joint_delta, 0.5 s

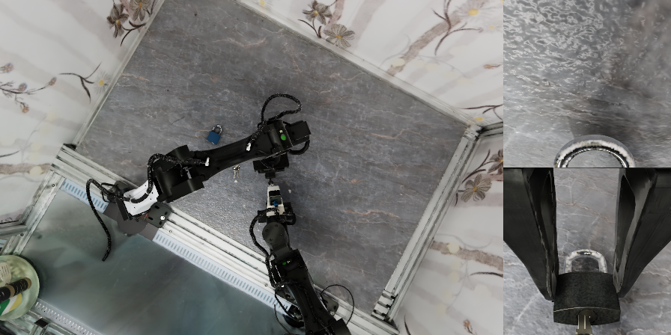R joints 55 88 19 37 18 10, 242 -43 56, 71 49 -51, 57 -82 2, 0. L joints -38 134 110 -72 25 -74, 294 -9 39, -33 -23 -91, 59 -81 0, 31. Camera 234 31 920, 5 2 -100, 48 -87 1

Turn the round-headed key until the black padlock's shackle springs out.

R487558521551479489500 L500500500500500500488
